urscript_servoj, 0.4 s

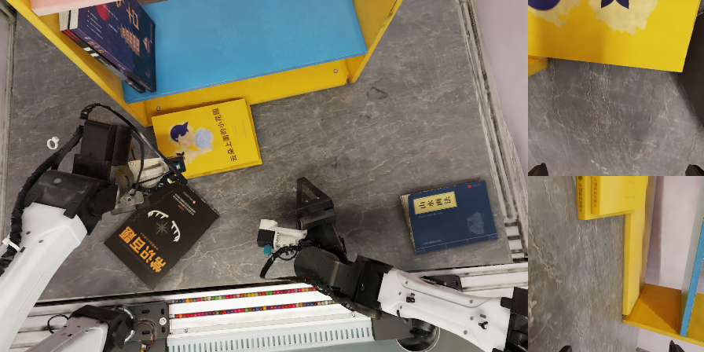R joints 67 81 15 31 50 -62, 228 -92 84, 91 19 -37, 37 6 93, 58. L joints -17 82 53 -43 -14 66, 299 251 96, 35 14 -93, -92 -12 -36, 86. Camera 142 -7 756, 18 -1 -98, -9 -100 0
servoj([1.1727, 1.4095, 0.2671, 0.5362, 0.8704, -1.0768]) # right
rq_move(94) # right
servoj([-0.3030, 1.4314, 0.9283, -0.7460, -0.2457, 1.1557]) # left
rq_move(17) # left

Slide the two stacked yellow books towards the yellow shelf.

servoj([-0.3219, 1.4087, 0.9090, -0.7600, -0.1563, 1.1523]) # left
rq_move(16) # left
